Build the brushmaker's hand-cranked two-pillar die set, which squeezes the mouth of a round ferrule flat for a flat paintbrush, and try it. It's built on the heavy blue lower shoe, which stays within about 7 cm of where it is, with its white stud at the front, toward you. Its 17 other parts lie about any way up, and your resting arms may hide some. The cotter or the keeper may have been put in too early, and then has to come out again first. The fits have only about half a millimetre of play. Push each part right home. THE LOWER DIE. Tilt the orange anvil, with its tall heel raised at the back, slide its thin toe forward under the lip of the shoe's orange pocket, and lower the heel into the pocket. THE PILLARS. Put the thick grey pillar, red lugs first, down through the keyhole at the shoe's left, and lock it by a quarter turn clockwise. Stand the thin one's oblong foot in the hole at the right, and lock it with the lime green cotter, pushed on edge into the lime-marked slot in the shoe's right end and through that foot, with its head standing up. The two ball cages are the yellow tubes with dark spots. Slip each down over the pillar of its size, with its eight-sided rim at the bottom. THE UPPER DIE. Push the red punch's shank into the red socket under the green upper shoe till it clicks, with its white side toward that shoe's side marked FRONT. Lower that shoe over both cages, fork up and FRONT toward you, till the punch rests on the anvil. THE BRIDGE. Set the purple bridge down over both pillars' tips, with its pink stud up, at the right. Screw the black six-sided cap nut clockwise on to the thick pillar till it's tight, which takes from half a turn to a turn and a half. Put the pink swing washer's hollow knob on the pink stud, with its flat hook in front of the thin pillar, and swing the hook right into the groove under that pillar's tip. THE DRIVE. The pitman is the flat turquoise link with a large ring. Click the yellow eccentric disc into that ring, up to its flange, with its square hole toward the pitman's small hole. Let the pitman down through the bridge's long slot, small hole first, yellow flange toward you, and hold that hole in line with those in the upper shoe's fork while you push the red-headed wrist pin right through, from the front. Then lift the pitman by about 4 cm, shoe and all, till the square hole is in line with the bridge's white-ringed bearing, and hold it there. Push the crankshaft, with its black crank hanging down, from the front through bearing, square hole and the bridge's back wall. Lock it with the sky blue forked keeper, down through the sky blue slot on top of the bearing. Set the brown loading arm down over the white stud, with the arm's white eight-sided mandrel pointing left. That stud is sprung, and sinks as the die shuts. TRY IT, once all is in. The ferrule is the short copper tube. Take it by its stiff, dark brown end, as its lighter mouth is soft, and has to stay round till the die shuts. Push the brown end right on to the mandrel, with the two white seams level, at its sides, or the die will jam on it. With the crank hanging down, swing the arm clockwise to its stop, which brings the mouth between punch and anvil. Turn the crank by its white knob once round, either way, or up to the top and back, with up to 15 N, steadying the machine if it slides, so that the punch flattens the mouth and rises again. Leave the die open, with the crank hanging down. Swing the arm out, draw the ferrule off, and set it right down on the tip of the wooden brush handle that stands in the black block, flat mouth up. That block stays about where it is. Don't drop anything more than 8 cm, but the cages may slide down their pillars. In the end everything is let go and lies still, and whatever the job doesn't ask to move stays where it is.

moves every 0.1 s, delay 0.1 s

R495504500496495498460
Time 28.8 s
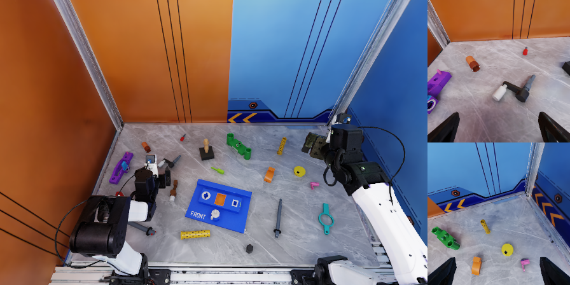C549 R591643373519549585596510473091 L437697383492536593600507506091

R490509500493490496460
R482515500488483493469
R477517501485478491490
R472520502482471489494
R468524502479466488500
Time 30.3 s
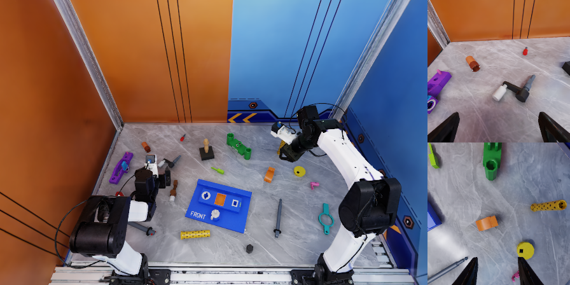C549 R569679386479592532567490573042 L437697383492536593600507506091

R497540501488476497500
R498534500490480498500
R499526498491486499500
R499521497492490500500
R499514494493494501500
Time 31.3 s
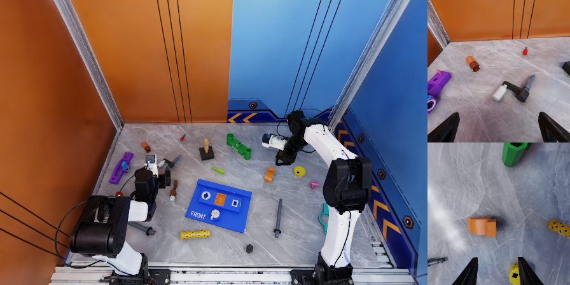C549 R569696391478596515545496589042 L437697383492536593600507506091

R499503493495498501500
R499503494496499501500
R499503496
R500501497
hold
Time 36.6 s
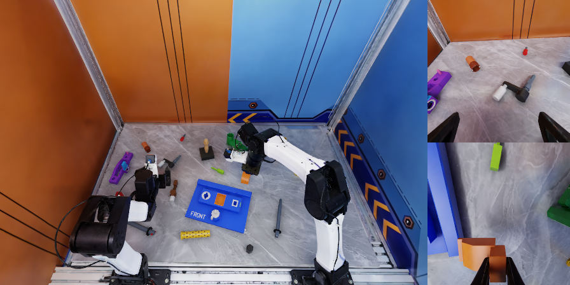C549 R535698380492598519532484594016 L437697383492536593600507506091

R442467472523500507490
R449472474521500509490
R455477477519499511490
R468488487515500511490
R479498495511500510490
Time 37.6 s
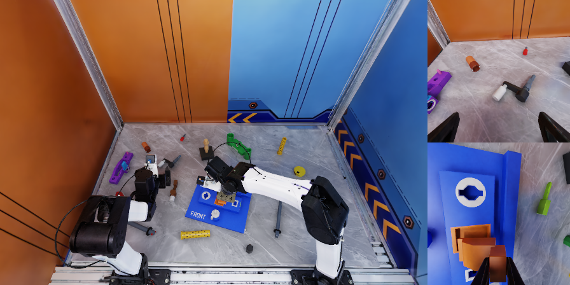C549 R510702359490592538522464591016 L437697383492536593600507506091

R493484507505501507490
R494483506505501507490
R494483506505501507490
R495484506505501506490
R496486504504501505490
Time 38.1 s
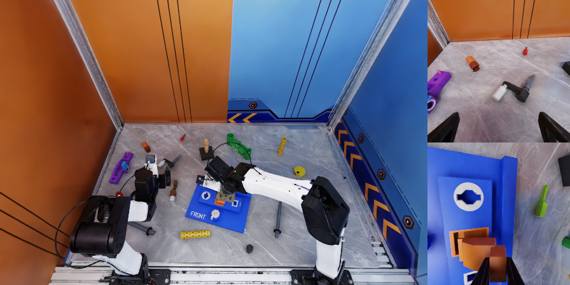C549 R509701360488591540523463590016 L437697383492536593600507506091

R497491503502500503490
R499497501
hold
R500502499
R500502499
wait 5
R500503499
R500505499500501500490
R500507499
R501508499
R501509499500501499490
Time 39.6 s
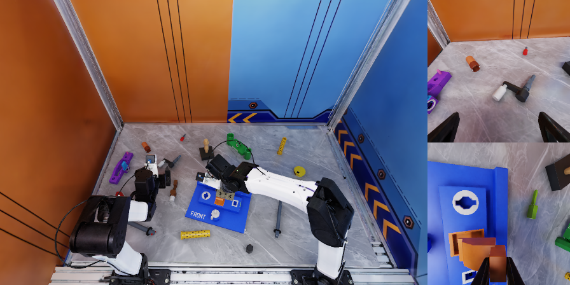C549 R508698360485589543525461589016 L437697383492536593600507505091

R501509499
R500508500
R501509501
R501510500
R501510500
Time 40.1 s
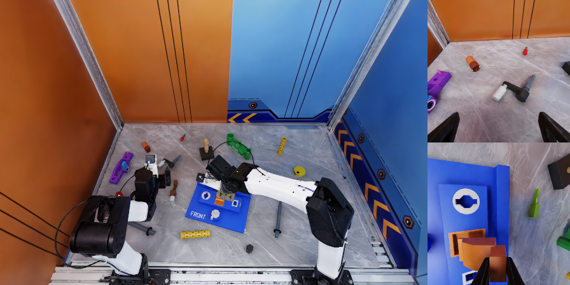C549 R508699360485589543525462589016 L437697383492536593600507506091

R501509500
R500507501
R500507501
R500507501
R501507500
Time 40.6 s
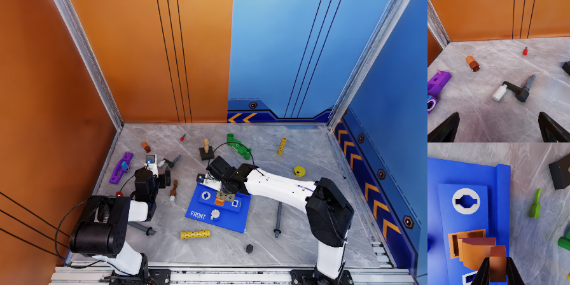C549 R509700360485589543525461589016 L437697383492536593600507506091

R501506500
R501504500
hold
hold
hold
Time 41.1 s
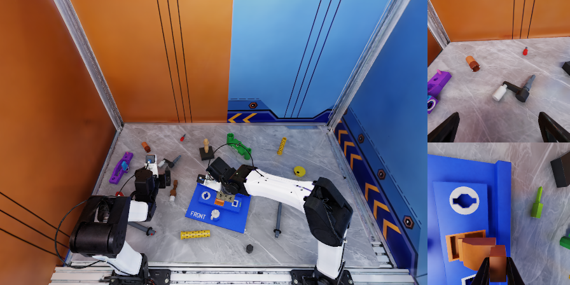C549 R509702360486589543526461588016 L437697383492536593600507505091

hold
R499500498
R498500497
R498500497
R499500498
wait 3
R500501500
R500502500
R500503500
R500503500
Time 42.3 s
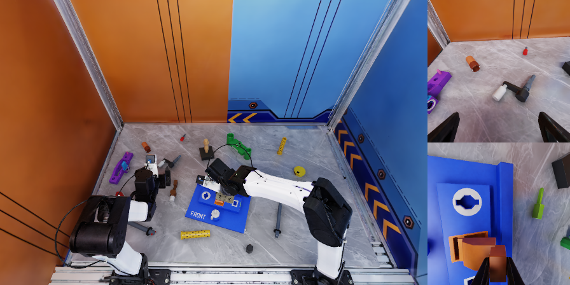C549 R508702360486589543526461588016 L437697383492536593600507505091

R500503500
R500503500
R500503500
R500504500
R500504500
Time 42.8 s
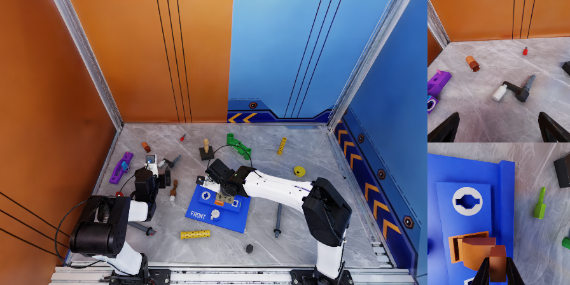C549 R508703360486589543526461588016 L437697383492536593600507505091

R500505500
R500503500
R500503500
hold
hold
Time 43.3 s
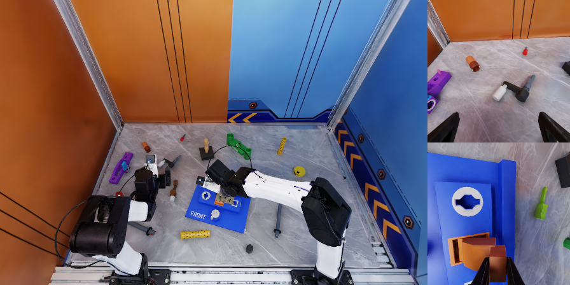C549 R508704360486589543526461588016 L437697383492536593600507505091

R500502498498499500490
R499503496
R499503494
R498503493497499500490
R498504492497500501490
R498503492496500501490
R498503492496499501490
R498503492497499501490
R498503493497499500490
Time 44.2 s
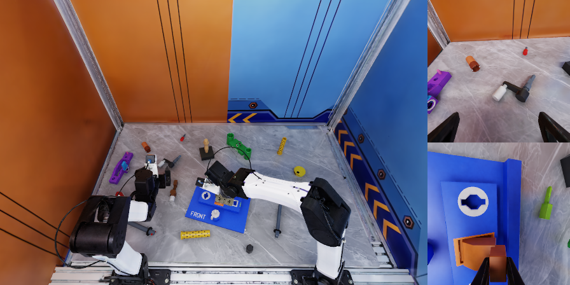C549 R508705358486590542526463589016 L437697383492536593600507506091

R498502494
R499502495
R499502495
R499502495
R499502495
R499501495
R499501495
R499501496
R499501497
R499501498
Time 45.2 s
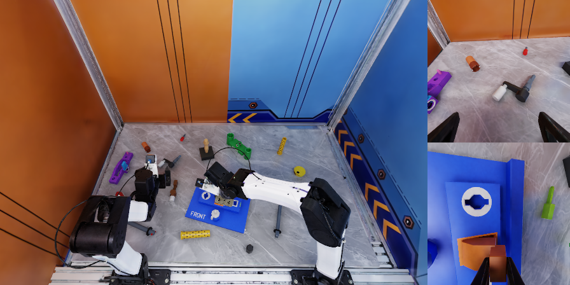C549 R508705357486590541526463589016 L437697383492536593600507505091

R499501498
R499501498
R499501498
hold
R499501498
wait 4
R499503496494498502490
R499506493489498503490
R500507494485498504490
R500508493484498504490
R500508493484498503490
R500508493484497503490
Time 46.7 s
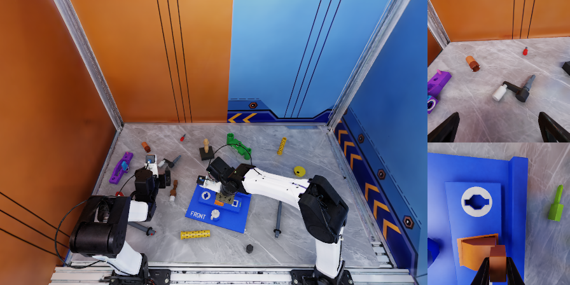C549 R508706358483593532528473592016 L437697383492536593600507505091

R499508493484497503490
R500508492485497504490
R500508493486498504490
R500508494486498503490
R500508495487498502490
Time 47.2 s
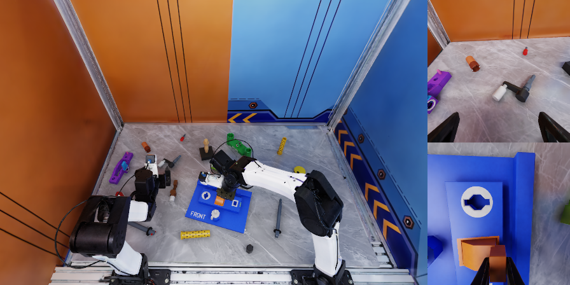C549 R508708359479596518528488595016 L437697383492536593600507505091

R500508496489498502490
R500508498492499502490
R501509500494499501490
R501508499496499501490
R501507499
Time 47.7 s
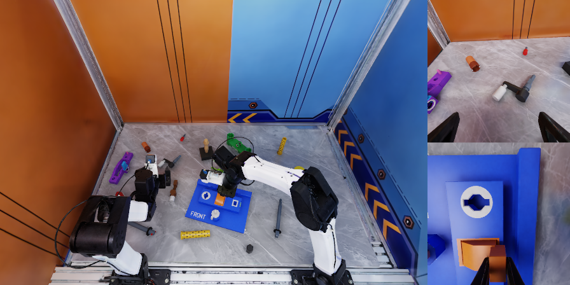C549 R508709359476597509528498596016 L437697383492536593600507505091

R501506499
R501506499
R501506499
R501506499
R501506499
R501506499
R501506499
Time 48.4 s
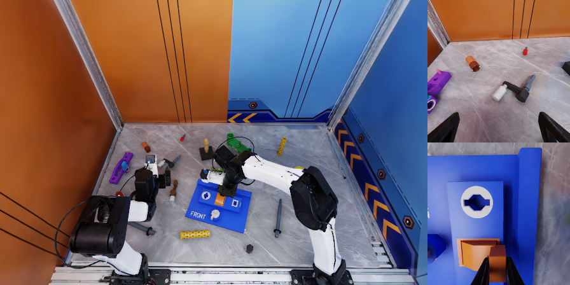C549 R508709359475597507528500596016 L437697383492536593600507505091

R500504499499500499523 L500505496495498497460
R500501500500500500523 L501510493490497493460
R501501500500500499519 L501514487484494487471
R505501502 L502513484482491483492
R510495502502501496500 L503517474477486478500
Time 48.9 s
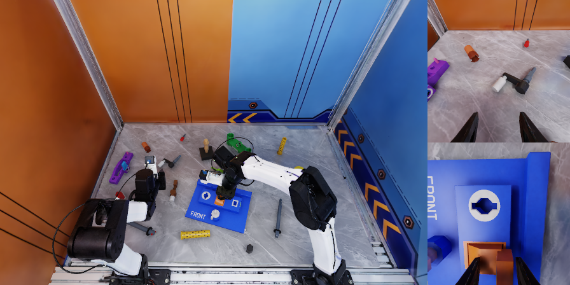C549 R507710358473596504526503596037 L437700381492545589600501508046

R513489502502501496500 L505524465472482475500
R514478503503501496500 L504527453468477474500
R516468503503501497500 L502526445466473474500
R517457505503502502500 L499523435465469477500
R517449508503504507500 L497518428464466479500
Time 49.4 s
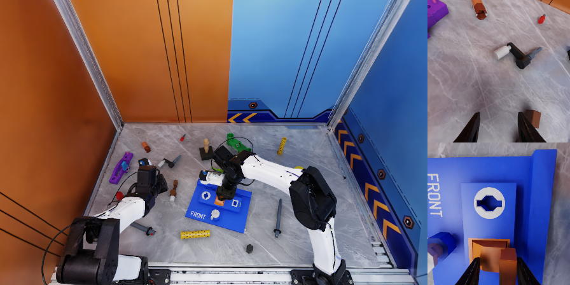C549 R507709357474597502526505597038 L439704372493568573594479528044

R524437513504507518500 L495512422464464483500
R531431521506510528500 L492507417465463487500
R546428522510512535500 L491501417467464491500
R553428522514513540500 L490496418469466495500
R554432514519512540500 L489492425473469498500
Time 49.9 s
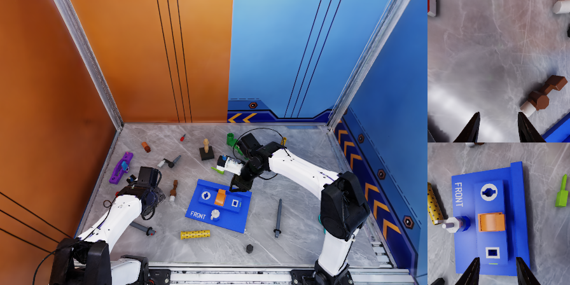C549 R520691358450587503534516592038 L439705347490592537566478571044

R552435507522510539500 L489489432476473501500
R548442498526507535500 L489488441480477502500
R547448492528506532500 L490488449483481503500
R543458486529505527500 L491489459487485504500
R539465482530505522500 L492490467489489504500
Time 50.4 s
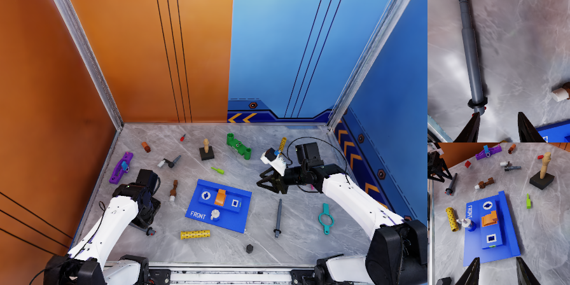C549 R542676354420554526542520589038 L438702330487598515543492590044

R531473482528504516500 L493492478492493504500
R527479484525504512500 L494494486495497504500
R521485490520504507500 L494496489496498504500
R519492493516506503500 L495496490496499504500
R513492499512505500500 L494496490496499504500
